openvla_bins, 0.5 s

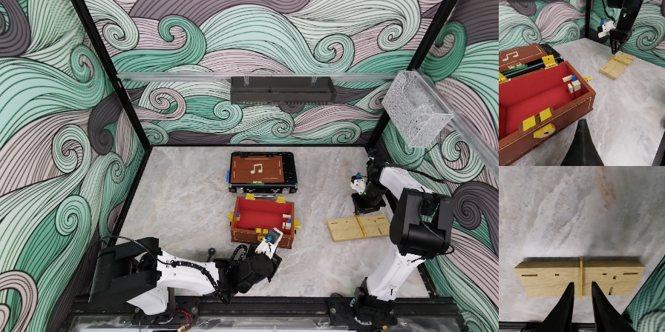R 426 175 911, 2 65 76, 99 -10 6, 25. L 86 258 771, 59 -27 76, 77 48 -42, 0. Camera 871, 0 -65 -76

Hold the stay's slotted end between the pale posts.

129 136 137 128 128 128 73 128 127 128 129 128 128 0
